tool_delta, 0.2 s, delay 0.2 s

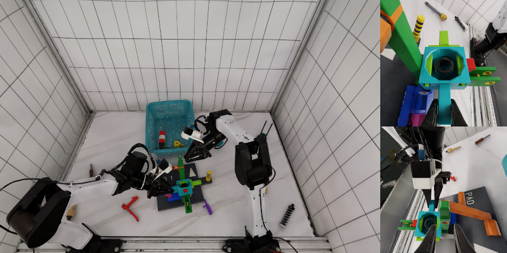R -8 703 425, -79 43 -43, -19 50 84, 22. L -78 778 321, 88 47 -9, 18 -50 -85, 14. Camera 886, 0 76 65, 100 0 0

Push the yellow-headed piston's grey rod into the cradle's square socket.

R486496470487499512505 L498500500500499499486
